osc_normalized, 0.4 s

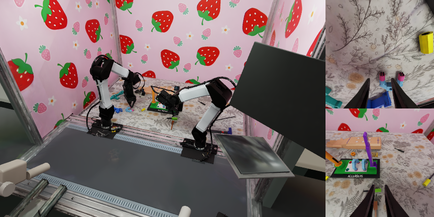R 195 -109 136, 86 2 -51, 3 -100 1, 23. L 246 250 32, 1 0 -100, -74 -67 -1, 45. Camera -871 -350 872, 78 25 -58, 30 -95 0

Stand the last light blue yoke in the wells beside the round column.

[0.000, 0.000, 0.000, 0.000, 0.000, 0.000, 0.52, -0.028, 0.003, -0.048, -0.001, 0.045, -0.001, 0.06]
